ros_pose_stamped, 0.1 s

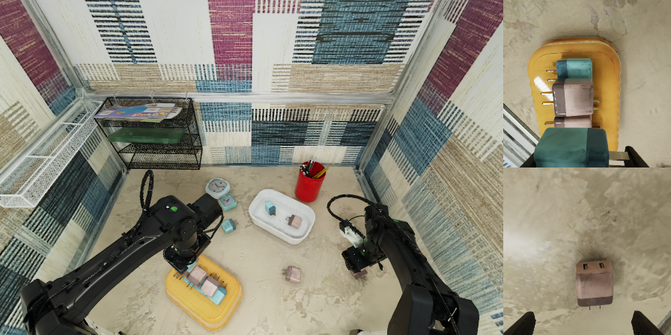R 247 -381 79, 6 -6 -100, 36 -93 8, 74. L 226 144 187, 8 10 -99, 80 -60 1, 60. Camera -44 -18 840, 69 -2 -73, -2 -100 1
right_pose: {position: {x: 0.2467, y: -0.3811, z: 0.0792}, orientation: {x: 0.982, y: 0.185, z: 0.024, w: 0.035}}
right_gripper: {position: 0.0738}
left_pose: {position: {x: 0.2255, y: 0.1438, z: 0.1870}, orientation: {x: -0.892, y: -0.447, z: -0.059, w: 0.026}}
left_gripper: {position: 0.0604}

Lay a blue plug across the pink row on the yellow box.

right_pose: {position: {x: 0.2420, y: -0.3855, z: 0.0710}, orientation: {x: 0.982, y: 0.189, z: 0.009, w: 0.011}}
right_gripper: {position: 0.0745}
left_pose: {position: {x: 0.2172, y: 0.1454, z: 0.1871}, orientation: {x: -0.888, y: -0.454, z: -0.061, w: 0.039}}
left_gripper: {position: 0.0194}
